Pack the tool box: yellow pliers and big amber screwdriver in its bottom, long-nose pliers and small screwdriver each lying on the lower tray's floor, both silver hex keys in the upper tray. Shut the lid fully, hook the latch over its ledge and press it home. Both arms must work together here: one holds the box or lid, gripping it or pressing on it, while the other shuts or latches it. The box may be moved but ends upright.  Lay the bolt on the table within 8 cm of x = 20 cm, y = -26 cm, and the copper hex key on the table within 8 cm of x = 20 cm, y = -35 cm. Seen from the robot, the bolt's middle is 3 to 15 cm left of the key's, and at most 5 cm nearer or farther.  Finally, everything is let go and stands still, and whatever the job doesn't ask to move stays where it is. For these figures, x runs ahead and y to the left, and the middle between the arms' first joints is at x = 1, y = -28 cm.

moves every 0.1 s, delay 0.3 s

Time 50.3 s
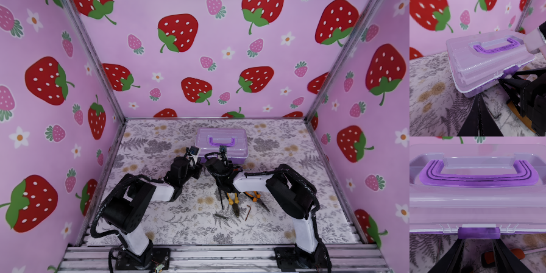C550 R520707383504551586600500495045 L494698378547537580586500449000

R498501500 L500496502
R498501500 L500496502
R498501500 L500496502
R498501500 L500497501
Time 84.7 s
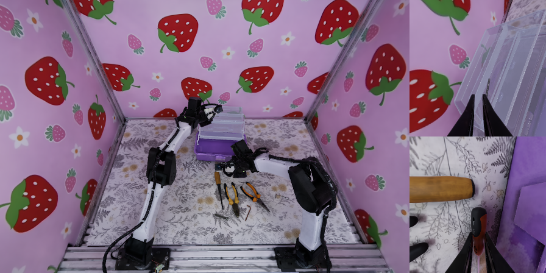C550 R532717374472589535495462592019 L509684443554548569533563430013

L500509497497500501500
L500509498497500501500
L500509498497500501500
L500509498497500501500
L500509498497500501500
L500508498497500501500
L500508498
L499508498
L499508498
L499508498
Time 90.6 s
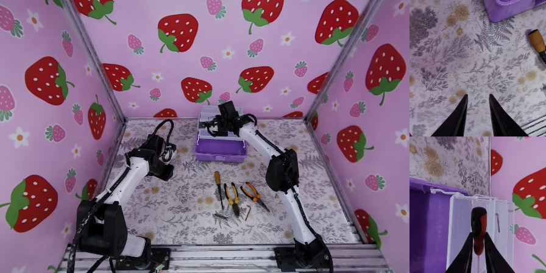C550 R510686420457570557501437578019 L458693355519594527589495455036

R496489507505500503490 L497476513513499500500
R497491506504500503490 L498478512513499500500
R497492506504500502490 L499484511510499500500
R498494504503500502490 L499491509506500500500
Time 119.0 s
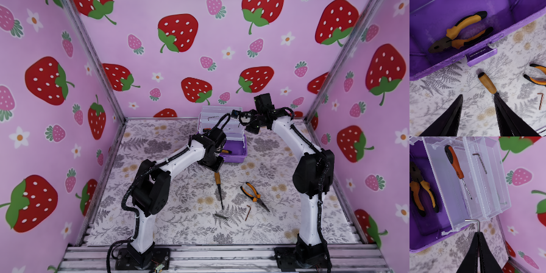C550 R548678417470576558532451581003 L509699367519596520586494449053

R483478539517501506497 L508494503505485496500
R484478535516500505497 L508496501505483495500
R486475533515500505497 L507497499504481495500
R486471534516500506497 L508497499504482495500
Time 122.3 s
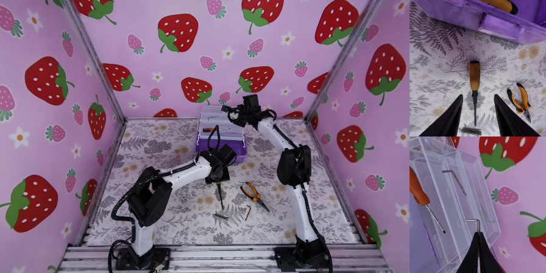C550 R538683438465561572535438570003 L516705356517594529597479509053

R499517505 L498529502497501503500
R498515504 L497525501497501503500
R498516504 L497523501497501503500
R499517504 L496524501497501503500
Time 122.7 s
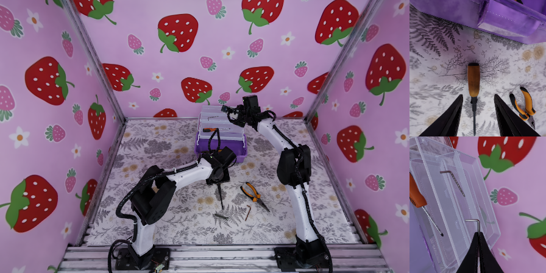C550 R537683439465559573535436568003 L516709357518594530597479509053

R499519503 L496526501497501503500
R499521503 L495527501497501503500
R499518503 L495525500497501503500
R499513504 L495521500497501503500
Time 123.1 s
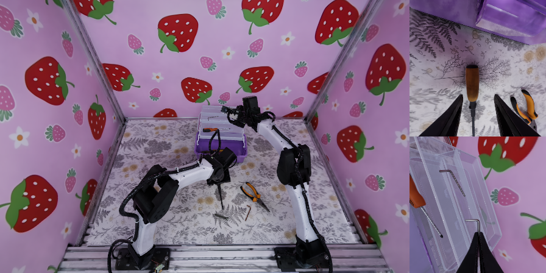C550 R537684439465558573536436568003 L517711358518594530597478509053

R499511504 L495519499497501503500
R499512503 L494518498497501504500
R499513503 L494518498497501504500
R499513503 L493518498496501504500
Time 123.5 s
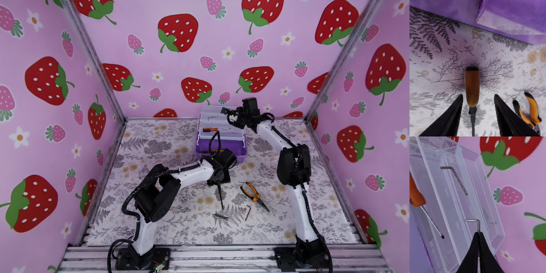C550 R537686439465558573535436568003 L518713358518594530597478509053

R499513502 L494516498497501503500
R499514501499499499514 L495510499498500502460
R500512501499499499510 L498504499499500501460
R500511499498499499507 L501500500500500500466
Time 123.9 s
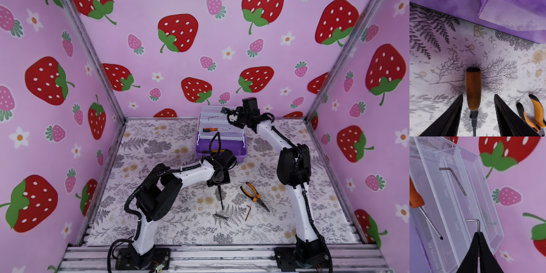C550 R537686440465558574536435568003 L517716358516594529598480509053

R501515497496499498500 L502499500500500500477
R501515496496499498500 L502499500500500500477
R501514496496499498500 L501499500500500500477
R501514496496500498500
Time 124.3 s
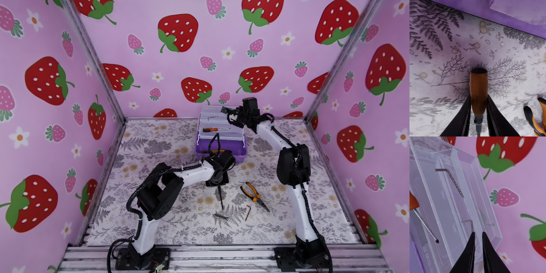C550 R537685441464555575536434566013 L516718358515595528598482509024

R501514496496500498500
R501513497496500498500
R502513497496500498500
R502513497496500499500
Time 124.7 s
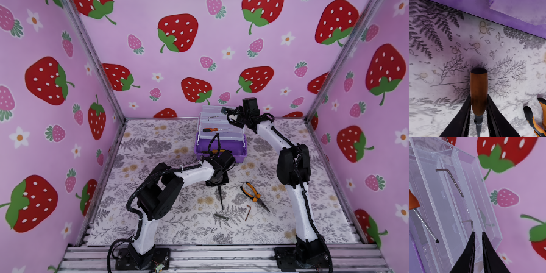C550 R537685441464555575535434566013 L516718358515595528598482509024

R501513497496500499500
R501513497496500499500
R500513496496500499500
R501506496496500499500 L500484500
R501500496496500499500 L500469500
R501495496496500499500 L500461500
R501492496496500499500 L500451502501499498490
R501488496497500499500 L498445501501498497490
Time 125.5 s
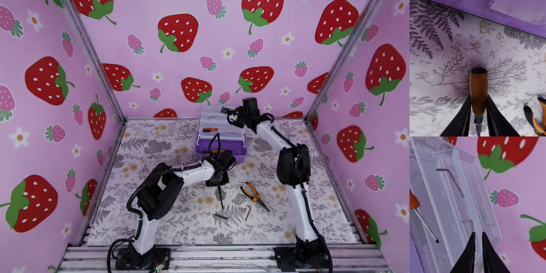C550 R537685441464555575535434566013 L515717358514595527598483509024

R501484496 L497437502502497496490
R501483496 L497445501502497496490
R501483498 L494448508502490495490
R500482499 L490453514501484494490
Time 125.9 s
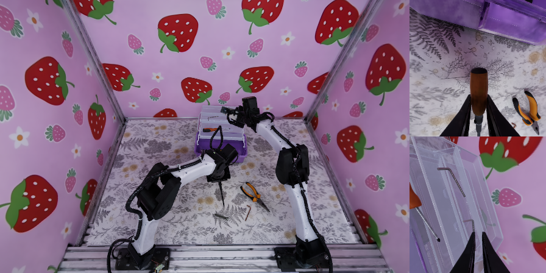C550 R537686441464558573534435568013 L516708359513596526598484510024

R500482499 L490458516501483494490
R500462497504501502500 L489461521501480493490
R500442495507501503500 L488466522500477494490
R503439482504503504500 L489476524499476494490
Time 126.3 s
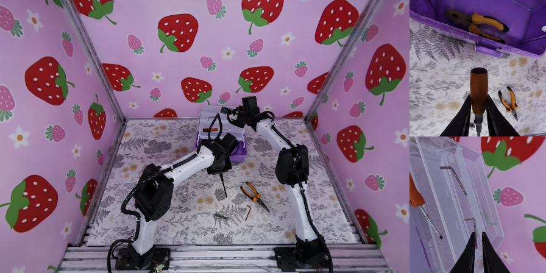C550 R537686440465560572534437570012 L516694363515595529596480517024

R507436471502504505500 L489484524500476495490
R510434464501506506500 L489492519499479496490
R510439458499507507500 L490495518500480496490
R509446458498508507500 L492495519501481495490
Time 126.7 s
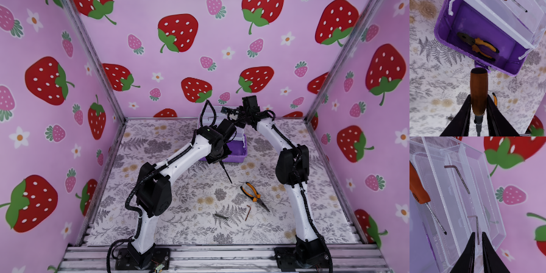C550 R538686437465564569533440573012 L515684371515593533589473536024

R509455456496508507500 L492494521502481494490
R506457468499507506500 L493493518502485495490
R506459468499507505533 L494493518502484495490
R507461466498508505533 L494493519503484495490
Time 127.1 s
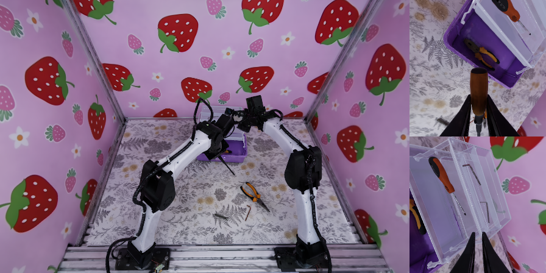C550 R541682423467571562538450578012 L513684377512593534580471552024

R509465459496508505519 L494493521503482494490
R507462467499507505500 L493494517503485496490
R507464468500508504500 L493495519503485495490
R507468466499508504500 L493496519503484495490
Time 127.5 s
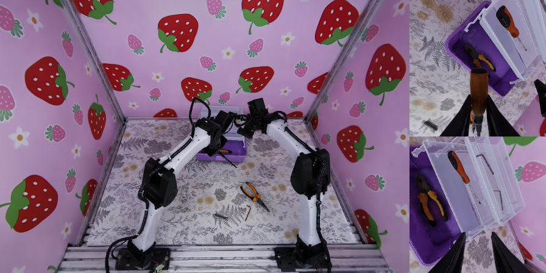C550 R544683412470579554543461581044 L512684382511593536571467562024

R508474459497509503500 L493497522503483494490
R507471468499508503500 L494497519503485495490
R507472469500508502500 L493498519503485495490
R508475468499509502500 L494499519503484495490
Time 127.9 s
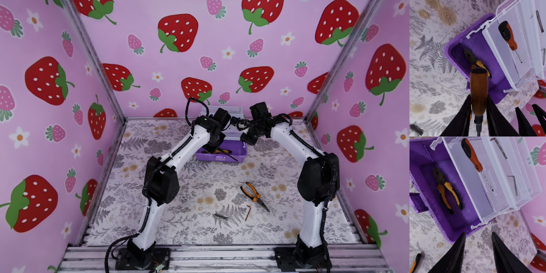C550 R547684400472585546549471583045 L510684387510592538560464571024

R510481461497509501500 L494500522503483494490
R507478470499508502500 L494500519503485495490
R508479470499508501500 L493501518503485495490
R508482468499509501500 L493500518503485495490
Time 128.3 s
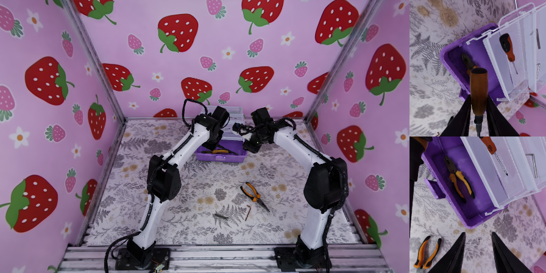C550 R549686388476589537554480582045 L509686393508591540549461578024

R510487461497510500500 L494500521504484494490
R507484469499508500500 L494498519504486495490
R507485471499508499500 L495497512503490497490
R508489470499509499500 L497494508504494498490
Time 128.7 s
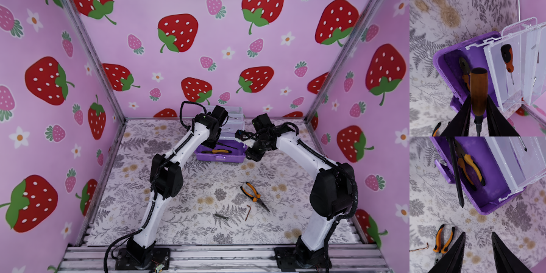C550 R552689377479593529559488580045 L508689398506591541536459584024

R510494463497509498500 L498492504503496498490
R509491471499508499500 L498491504503497499490
R508491473500508498500 L498492504503498499490
R508494472500509498500 L498491504503498499490
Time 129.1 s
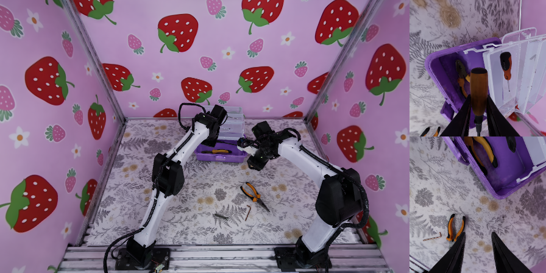C550 R554692365484597520564494577045 L507690401505591542528458586024

R509499465498509497500 L499492503503498499490
R508496472500508498500 L499492503503499499490
R508497474500508497500 L499492503
R508498475501508497500 L499493502
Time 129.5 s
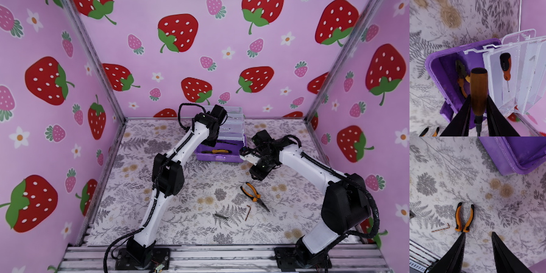C550 R557697354489599512569499573045 L507690401504590543527458587024

R508500474500508497500 L499494500
R507498476500507497500 L500494499
R505494485502506499500 L500495498
R504493489503505499500 L500494498
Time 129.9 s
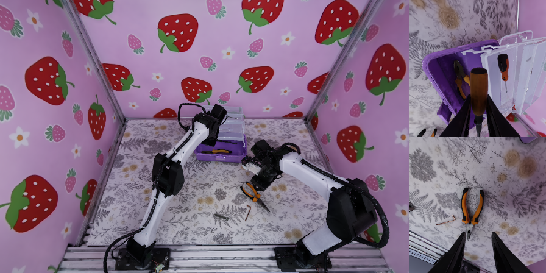C550 R559701343494600504573501568045 L507690402504590544526456586024

R504493491504505499500 L500494499
R503493492504504499500 L501495500
R503492493504503500500 L501498500
R502491495505503500500
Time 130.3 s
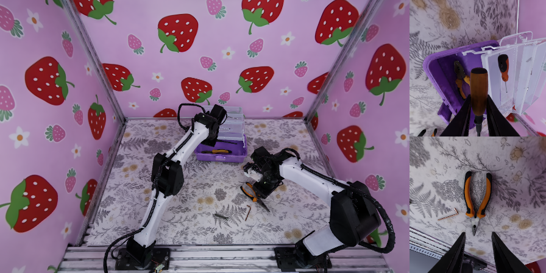C550 R561704336498600499576503564045 L507689402504590544526456586024

R502491495505502500500
R502491495505502500500
R502492496504502500500
R502491499505502500500
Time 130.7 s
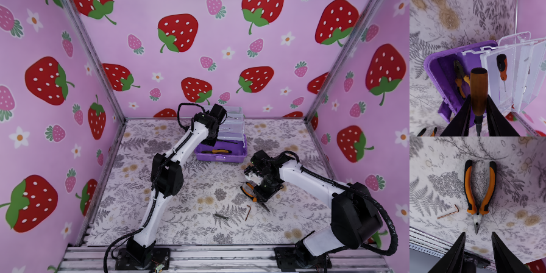C550 R562706333499600497578503562045 L507689402505589545526456586024

R501489501505501501500
R500489502506501501500
R500489503506500501500
R500488503506500501500
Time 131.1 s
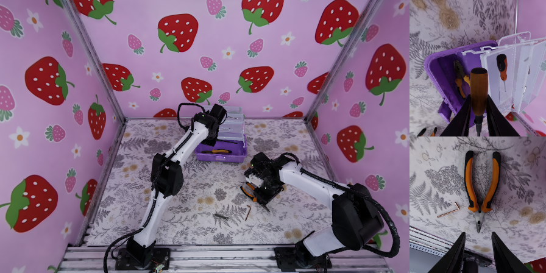C550 R562707331500600495579503561045 L507689402505589545526456586024

R500488503506500501500
R500490503505500501500
R501494502503500500500
R501498501
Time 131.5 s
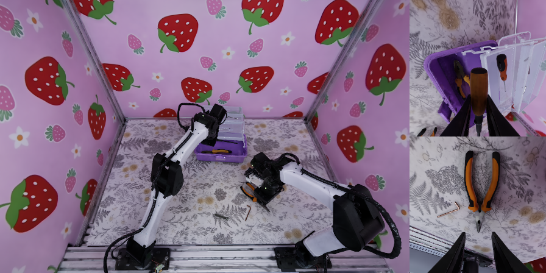C550 R562706331500600497579502561045 L507689402505589545526456586024

hold
hold
hold
R499514501500501500500 L500515501497500502490
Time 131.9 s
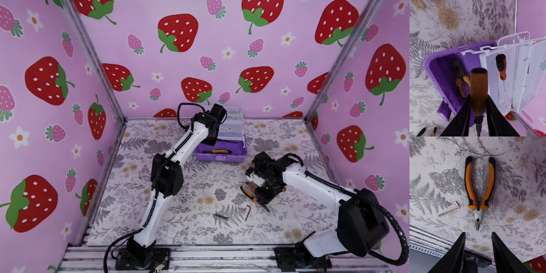C550 R562704331499600500579500561045 L507688402505589545526455586024

R499529500500502500500 L500530501494500503490
R499529500 L500531501494500503490
R498528503 L499547500491500505490
R496523507502502501500 L499556499489500506490
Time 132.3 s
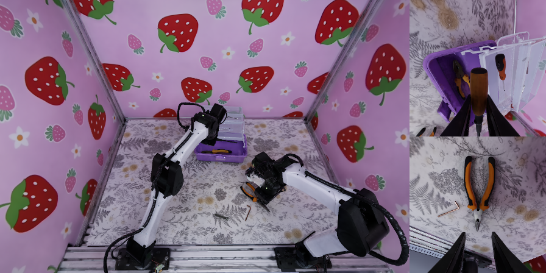C550 R563705331500600500580500561045 L507687402505589546526455585024

R496522507 L499557500488500506490
R498521504 L498552499489500505490
R497518505 L497545498491500504490
R498516504 L496539495492500504490
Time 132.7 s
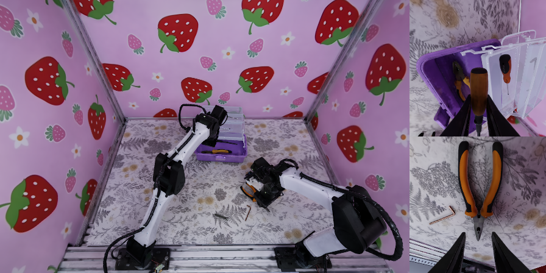C550 R563713330500600500580500559045 L507694403503590543527458587024

R498514504 L496537496492500503490
R499512502 L497537496492500503490
R499509502 L497539496492500503490
R499507501 L497539496493500503490
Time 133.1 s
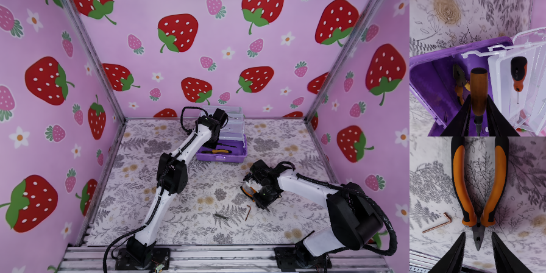C550 R563717331500600500581500559045 L508699404501592540527461588024

R500507501 L498537496494500503490
R500507501 L497538496494500503490
R500507500 L497534496494500502490
R500505500 L497530496494500502490
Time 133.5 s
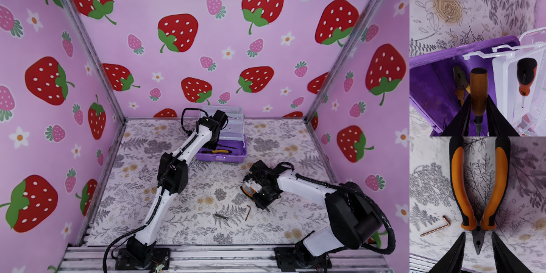C550 R562717331499600501581500559045 L507702404501592539528463589024

R500503500 L497527496495500502490
L497526496495500502490
L497526495494500502490
R500500500500500500460 L497524495494500502490
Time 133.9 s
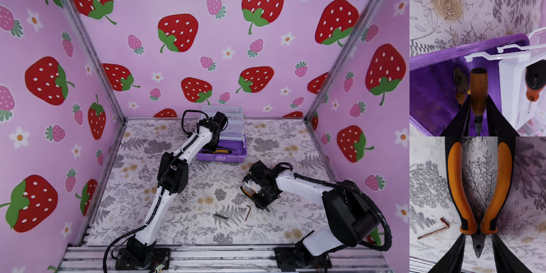C550 R562719331500600500581500559045 L507705404500592538528463589024

R501500499500500500460 L497523495495500502490
R501500499500500500475 L497520495495500502490
R500499500500500501484 L499513496497500501490
R500499500500500501484 L500505499
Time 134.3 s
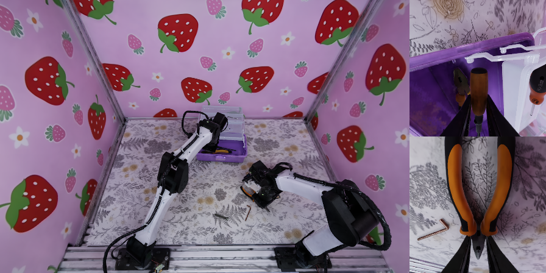C550 R562719331500600500581500559021 L507707404500593537528464589024

R500499500500500500484
L501498500500500500514
L500498500500500500510
L500497500500500500509
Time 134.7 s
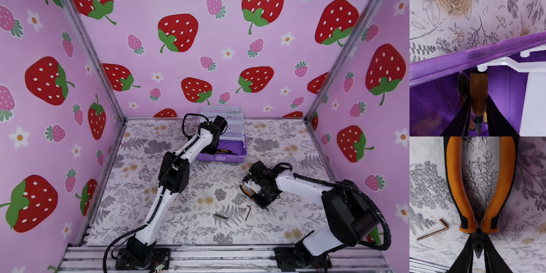C550 R562719331500600500581500559016 L507712403498594534528468590024

L499500496
L499501496
L499500496
L499500497
